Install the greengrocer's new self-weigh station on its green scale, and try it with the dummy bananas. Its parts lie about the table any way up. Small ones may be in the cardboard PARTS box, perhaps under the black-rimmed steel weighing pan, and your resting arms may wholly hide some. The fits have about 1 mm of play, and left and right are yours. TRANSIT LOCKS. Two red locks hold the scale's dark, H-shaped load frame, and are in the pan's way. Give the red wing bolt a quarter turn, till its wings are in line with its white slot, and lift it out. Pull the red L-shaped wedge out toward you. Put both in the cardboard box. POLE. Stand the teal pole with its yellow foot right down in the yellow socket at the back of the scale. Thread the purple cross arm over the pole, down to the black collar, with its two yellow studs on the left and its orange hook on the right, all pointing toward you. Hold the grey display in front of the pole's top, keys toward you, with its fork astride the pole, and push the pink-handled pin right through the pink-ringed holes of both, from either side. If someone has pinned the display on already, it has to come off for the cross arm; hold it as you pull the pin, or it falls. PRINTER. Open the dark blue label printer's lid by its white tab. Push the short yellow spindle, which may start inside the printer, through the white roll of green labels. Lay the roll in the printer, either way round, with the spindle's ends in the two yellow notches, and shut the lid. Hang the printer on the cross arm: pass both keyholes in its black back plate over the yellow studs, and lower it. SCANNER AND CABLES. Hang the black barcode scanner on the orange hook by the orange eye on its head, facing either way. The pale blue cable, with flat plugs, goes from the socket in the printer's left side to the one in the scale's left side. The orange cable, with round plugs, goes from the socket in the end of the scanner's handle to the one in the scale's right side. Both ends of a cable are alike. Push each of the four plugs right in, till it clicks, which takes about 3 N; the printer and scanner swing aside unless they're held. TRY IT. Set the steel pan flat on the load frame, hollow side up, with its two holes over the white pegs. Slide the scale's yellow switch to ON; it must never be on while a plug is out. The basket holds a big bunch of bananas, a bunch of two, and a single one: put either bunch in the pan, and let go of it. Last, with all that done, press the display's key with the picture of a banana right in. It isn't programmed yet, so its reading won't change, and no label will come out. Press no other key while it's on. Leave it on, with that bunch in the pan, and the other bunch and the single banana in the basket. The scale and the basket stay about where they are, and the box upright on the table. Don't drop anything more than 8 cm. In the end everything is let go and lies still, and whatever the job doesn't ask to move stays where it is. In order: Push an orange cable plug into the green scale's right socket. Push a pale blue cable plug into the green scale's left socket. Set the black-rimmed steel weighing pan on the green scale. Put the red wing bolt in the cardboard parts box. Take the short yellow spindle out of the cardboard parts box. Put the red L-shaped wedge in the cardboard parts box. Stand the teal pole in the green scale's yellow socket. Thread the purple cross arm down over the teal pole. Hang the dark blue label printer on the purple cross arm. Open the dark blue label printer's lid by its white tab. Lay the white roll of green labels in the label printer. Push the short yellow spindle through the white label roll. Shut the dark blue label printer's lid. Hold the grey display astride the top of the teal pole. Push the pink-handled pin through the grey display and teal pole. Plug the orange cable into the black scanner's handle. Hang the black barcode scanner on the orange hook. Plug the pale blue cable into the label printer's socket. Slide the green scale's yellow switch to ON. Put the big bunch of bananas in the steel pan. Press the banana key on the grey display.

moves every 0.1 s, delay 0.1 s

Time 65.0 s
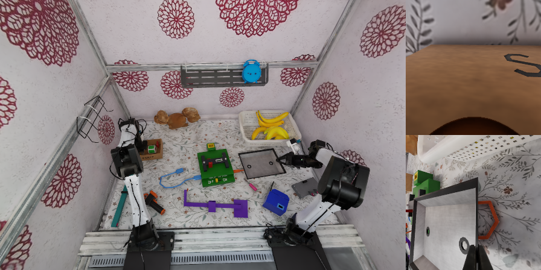C549 R600693372436564542574566512002 L402715397494600493599507509020

L497495509506500502500
L497495509505500502500
L497495509505500502500
L497495509505500502500
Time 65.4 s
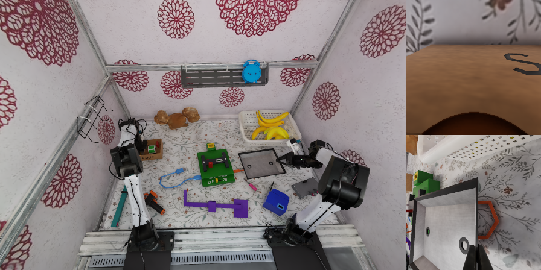C549 R600693372436564542574566512002 L402715397494600494599507509020

L497495509505500502500
L497495509505500502500
L497495509505500502500
L497495508505500502500
L498495506504500501500
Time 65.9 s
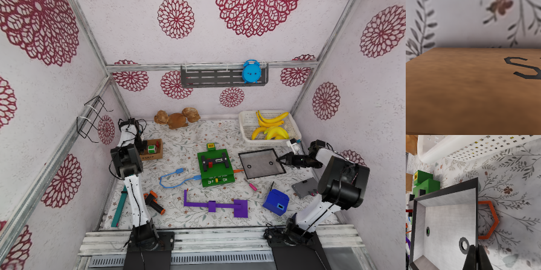C549 R600693372436564542574566512002 L402715398493600496599508509020

L499495504
L499495502
L501496499
L501496496
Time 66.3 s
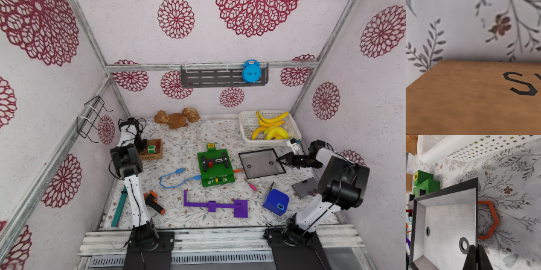C549 R600693372436564542574566512002 L401715400491600500599509510020

L501496495
L501496496
L501496496
L501496496
L501496498
L500496499
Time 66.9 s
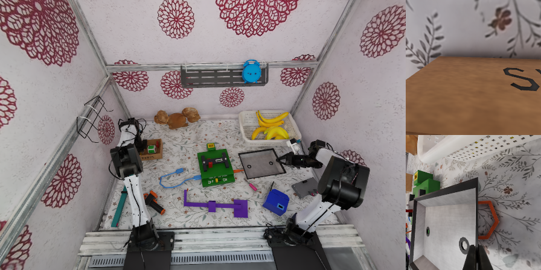C549 R600693372436564542574566512002 L401715399492600498599508509020

L500496500
L500496501
L500497501
hold
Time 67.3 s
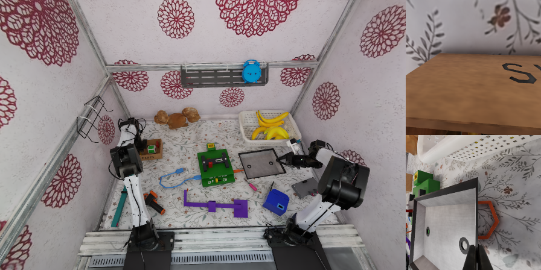C549 R600693372436564542574566512002 L401714399492600498599508509020

hold
hold
hold
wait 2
L500501500500500500480
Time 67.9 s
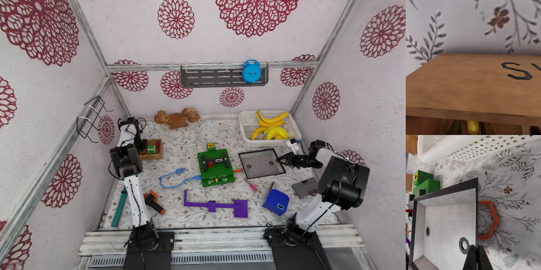C549 R600693372436564542574566512002 L401714399492600499599508509020

L499501500500500500480
L500501500500500500491
L500501500500500500491
L500501501500500500491
L500485501501500501491
L501469500502500501491
L501454501505500501491
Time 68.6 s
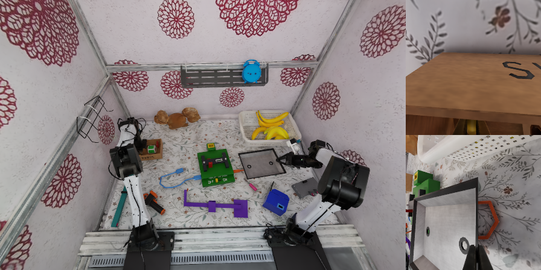C549 R600693372436564542574566512002 L401713399492600499599508509010

L502443501507500502491
L507443496508500502491
L512449491507500502491
L523466482504500501491
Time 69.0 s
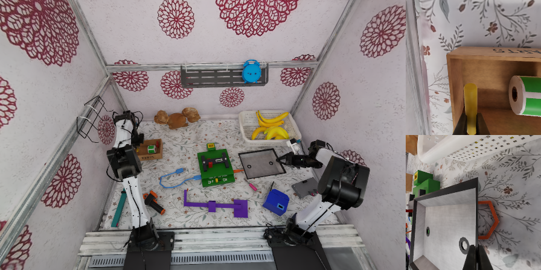C549 R600693372436564542574566512002 L401695399489599508599510510010

L530481476
L531494480
L533499483
L533500484
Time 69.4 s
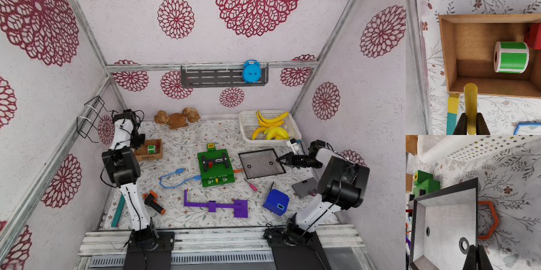C549 R600693372436564542574566512002 L408689390489599506599510509010

L535500479501498500491
L527497487
L527498488503498500491
L529501485502498500491
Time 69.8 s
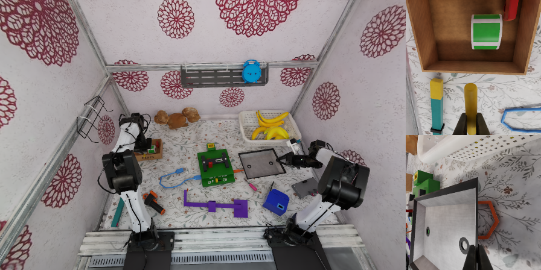C549 R600693372436564542574566512002 L419688382490599507599509509010

L534503478500498499491
L529500485
L530500486
L532503484500497499491
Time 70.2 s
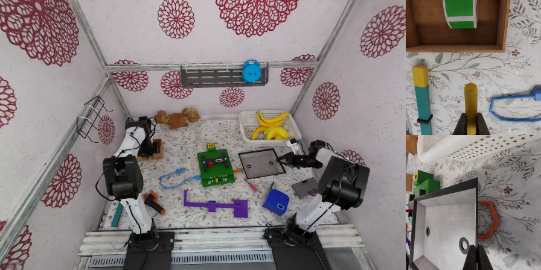C549 R600693372436564542574566512002 L428688375491599506599509508010

L537506479499497499491
L532504484
L532505486
L533506485500497499491
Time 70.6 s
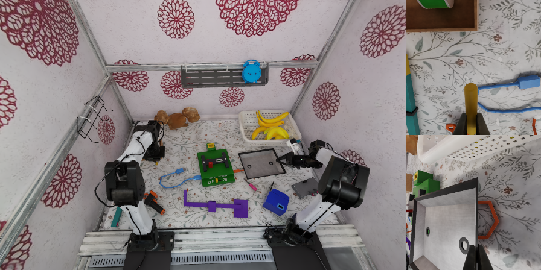C549 R600693372436564542574566512002 L438688369491599505599509507010

L538508481499497499491
L532506486
L533506487499497499491
L534507485499496499491
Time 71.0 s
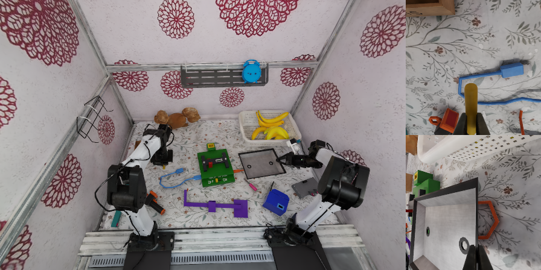C549 R600693372436564542574566512002 L449689363491600505599508506010

L539509481499496499491
L534507484499497499491
L534506485499496499491
L534507484499496499491
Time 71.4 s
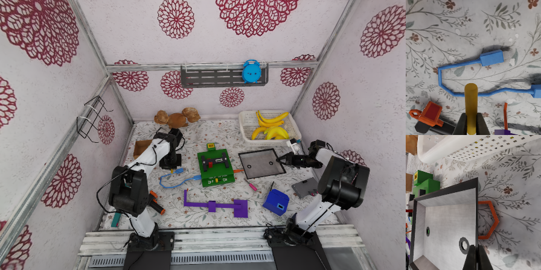C549 R600693372436564542574566512002 L460691358492600504600508506010

L538509479498496499491
L533508482498497499491
L533507483499496499491
L534507482499496499491
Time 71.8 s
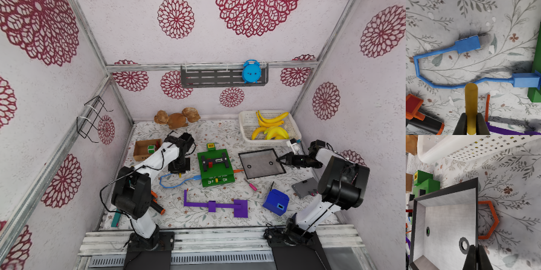C549 R600693372436564542574566512002 L471692352493600503600507506010

L538508479498496499491
L532508482498496499491
L532509482498496500491
L534510481497495500491
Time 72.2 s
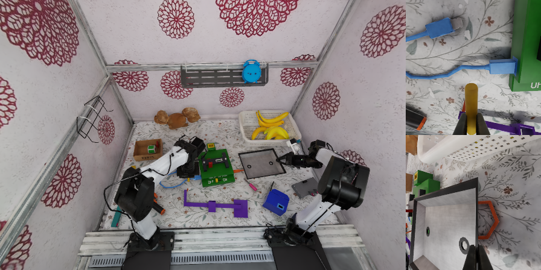C549 R600693372436564542574566512002 L482692347494600503600506506010

L538511479497496501491
L533512483496497501491
L534512485497496501491
L536511485497496501491
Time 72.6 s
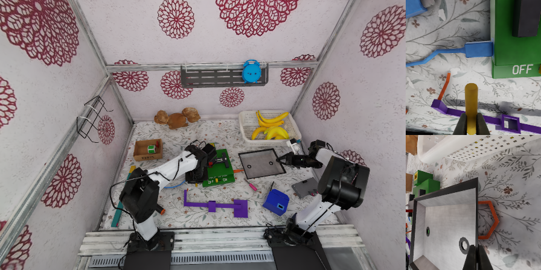C549 R600693372436564542574566512002 L492694340495600502600505506010

L541511482497496501491
L535510484497497501491
L535513486497496501491
L536515488497496501491
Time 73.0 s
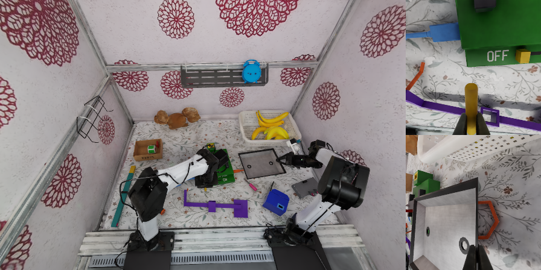C549 R600693372436564542574566512002 L502695336496600501600504506010

L542517488497496501491
L534516489497497502491
L535518492498497502491
L536520495498497502491
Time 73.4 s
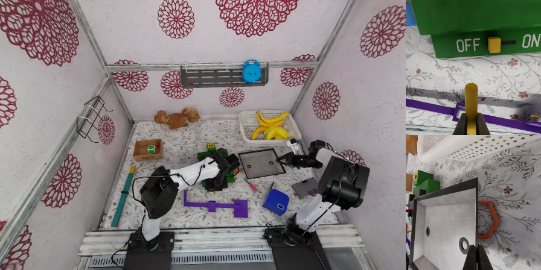C549 R600693372436564542574566512002 L513698332496600500600504507010

L540523496498497502491
L530522495498498503491
L524523494498498503491
L520523497498498503491
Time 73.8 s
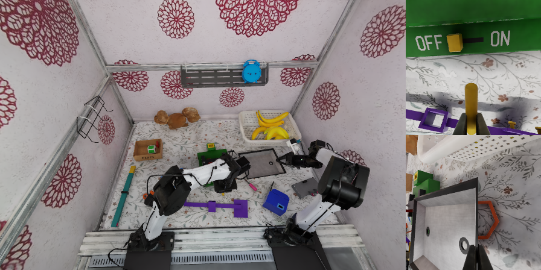C549 R600693372436564542574566512002 L524702332496600500600504507010

L520524498498498502491
L519525498498498502491
L513520497498498503491
L510519496499499503491
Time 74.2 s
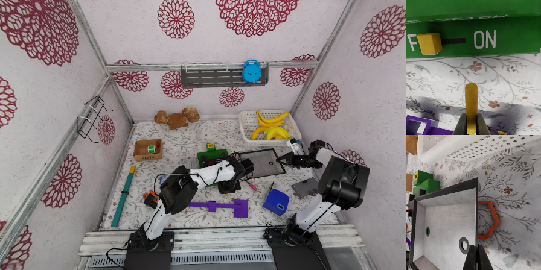C549 R600693372436564542574566512002 L528706333496600500600504509010

L507519496
L505522496499499503491
L504524496498499503491
L503527496498499504491
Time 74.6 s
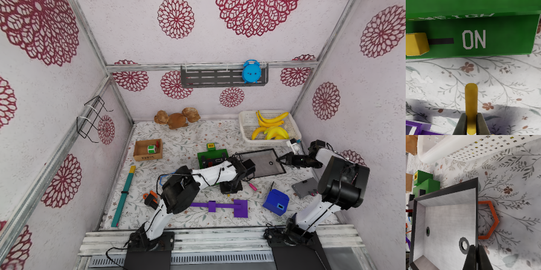C549 R600693372436564542574566512002 L530707333498600501600502509010

L501528495498500504491
L500526494498500505491
L498524493497500505491
L498521493497500505491
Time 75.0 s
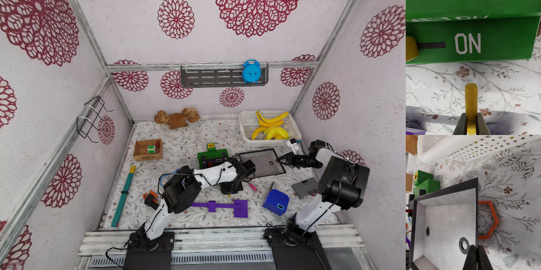C549 R600693372436564542574566512002 L531709334499600501600501509010

L498520493497500505491
L498520493497500505491
L497520493497500505491
L498517494498500505491
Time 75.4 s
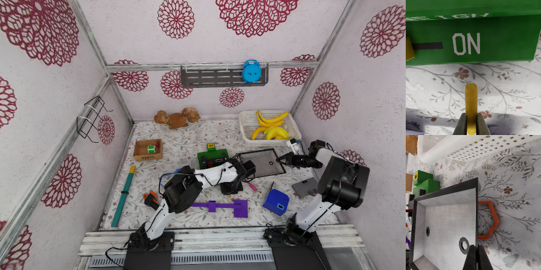C549 R600693372436564542574566512002 L531712333497600500600503509010

L498509496499499503491
L499502498
hold
hold
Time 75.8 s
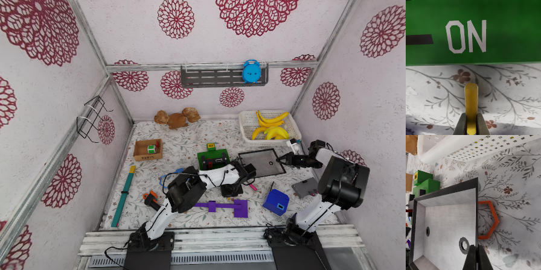C549 R600693372436564542574566512002 L530714332495600498599506510010

hold
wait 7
L500488501500500500537
L500477501500500500537
L498463507502500500526
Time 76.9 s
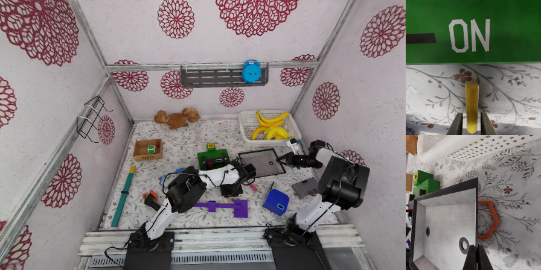C549 R600693372436564542574566512002 L529714331493600497599507510045

L497452515504500498500
L489446526507500498500
L480442536509499498500
L474447542510499498500
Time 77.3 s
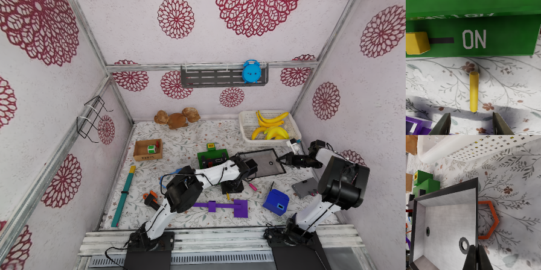C549 R600693372436564542574566512002 L529704334493600500599507511046

L473454543511500498500
L475463538510501499500
L478470539510502498500
L479474542511502498500
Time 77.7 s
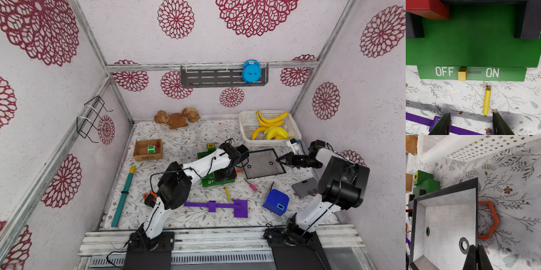C549 R600693372436564542574566512002 L520694347493599508599506514046

L480475542512502497500
L487478533511502496500
L492481530511502496500
L493485527510503496500
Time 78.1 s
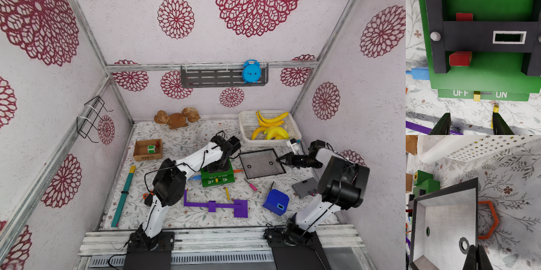C549 R600693372436564542574566512002 L514691356493599513599505515046

L492489526509502497500
L491490525508501497500
L494488523508501497500
L496488520508502496500
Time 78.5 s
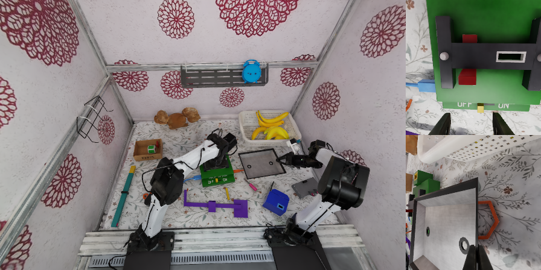C549 R600693372436564542574566512002 L511691361493598517599504515046

L497488518508502496500
L496488518507501496500
L497487519508501496500
L496487519508501497500
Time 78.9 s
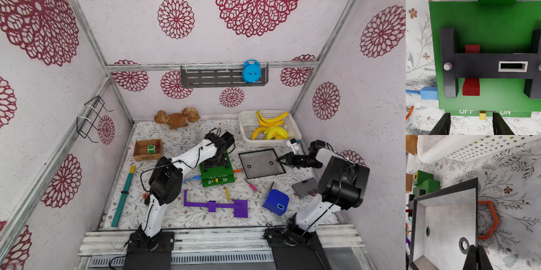C549 R600693372436564542574566512002 L509691364494598519599503515046

L498487515507501497500
L499486512506501497500
L500487511506501497500
L500487510506501497500
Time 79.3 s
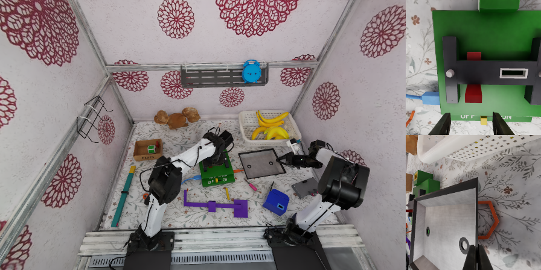C549 R600693372436564542574566512002 L509691366494598520599503514046

L500487510506500497500
L500486510505500497500
L500487509505500497500
L501491506503500498500
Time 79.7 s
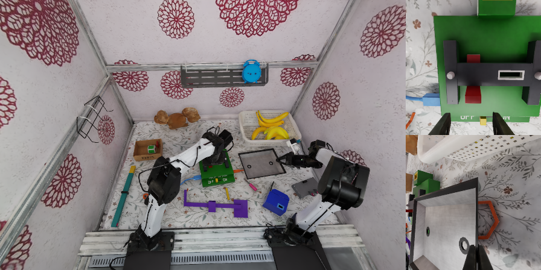C549 R600693372436564542574566512002 L508689367495597523599502514046

L502495504
L503498502
L503499501
L502499501
L502500501
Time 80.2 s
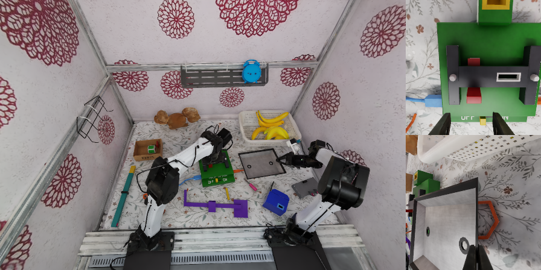C549 R600693372436564542574566512002 L508688368496597525599500514046

hold
hold
hold
L500502499
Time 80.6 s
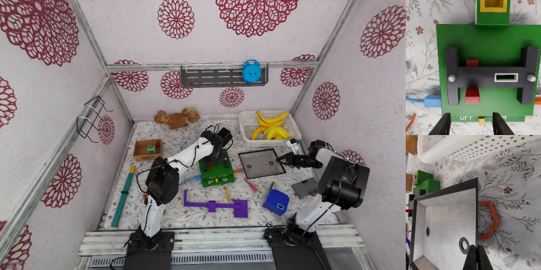C549 R600693372436564542574566512002 L508687368497597525599500514046

L500502499
L500502499
L500502499
L500511501
L500518503
L500524503
L498524501
L497524501
L497523502
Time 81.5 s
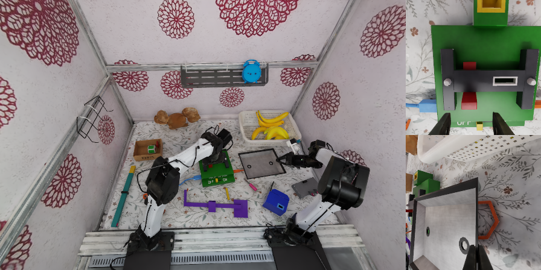C549 R600693372436564542574566512002 L509690369498596527599498514046

L496525501
L496525501498500502500
L496525500498500502500
L496525501498500502500
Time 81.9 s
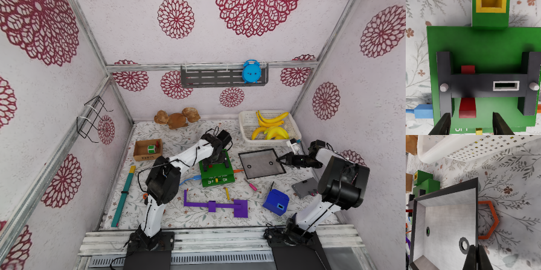C549 R600693372436564542574566512002 L510692370499596527599497514046

L496524501497500502500
L495521500497500503500
L495519499497500503500
L495517497497500503500
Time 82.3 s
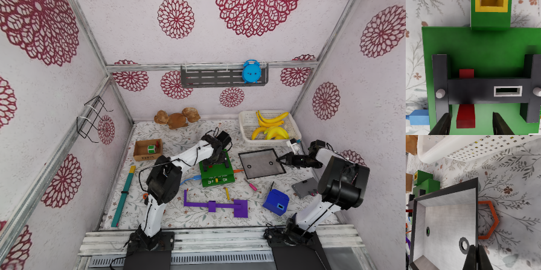C549 R600693372436564542574566512002 L510695371499596528599497514046

L494516497497500503500
L494516497497500503500
L494516496497500503500
L495514497497500503500
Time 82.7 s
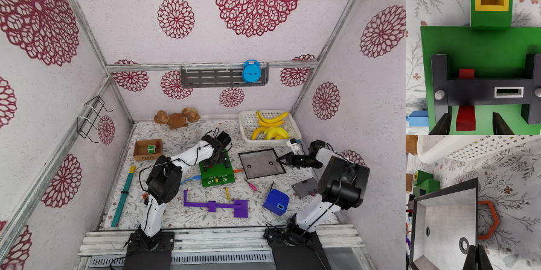C549 R600693372436564542574566512002 L509697371498596527599498514046

L497509499
L499503500
hold
hold
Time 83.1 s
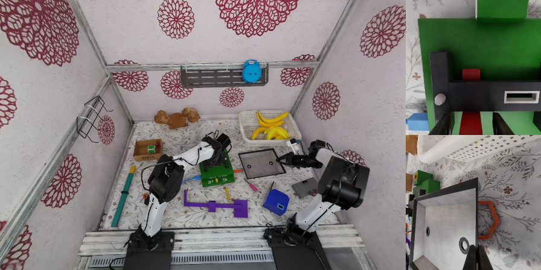C549 R600693372436564542574566512002 L508699370496597525599500514046

hold
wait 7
L500498500500500499460
L500498500500500499460
L500498500500500499476
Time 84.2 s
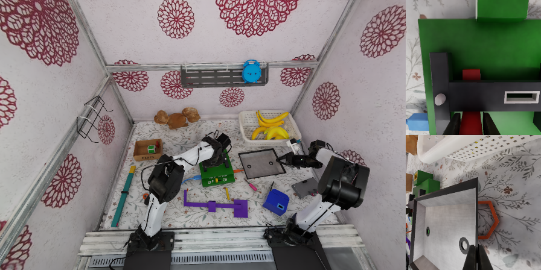C549 R600693372436564542574566512002 L508699370496597525599500514019

L500498500500500499482
L500498500500500499482
L500499500500500500482
L502499489
L504500479
L506500470
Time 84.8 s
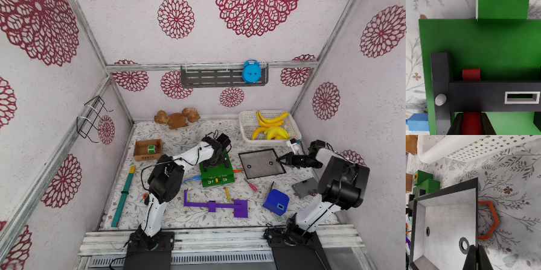C549 R600693372436564542574566512002 L508699370497597525599500514019

L507499465
L509494467
L507489471
L502476480
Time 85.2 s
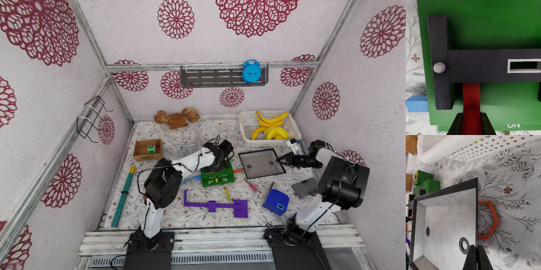C549 R600693372436564542574566512002 L510699361496597525599501513019

L498465486
L486459495
L479456503502497499490
L467465510503497500490
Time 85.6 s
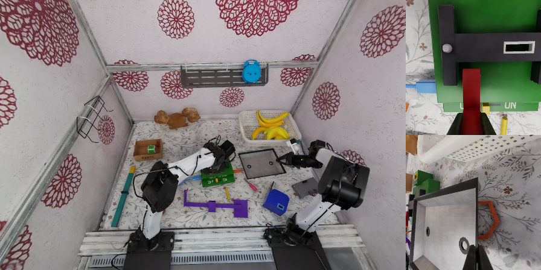C549 R600693372436564542574566512002 L508691357496597525599500514019

L459475515503497501490
L459485516503498501490
L458493514503499502490
L459496515504500502490
